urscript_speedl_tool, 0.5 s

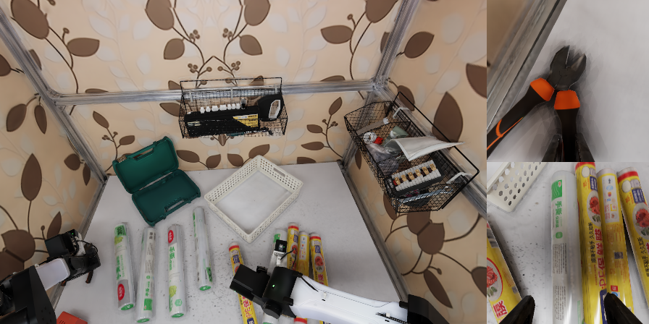R 79 750 260, 15 82 55, 97 -1 -25, 65. L -562 853 354, -25 86 45, 87 0 48, 14. Camera 869, -2 72 70, 100 2 0

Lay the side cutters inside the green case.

speedl(in_tool([0.000, 0.000, 0.000, 0.00, 0.00, 0.00]), a=5) # right
rq_move(72) # right
speedl(in_tool([0.086, 0.071, -0.112, -0.07, -0.01, 0.10]), a=5) # left
rq_move(255) # left
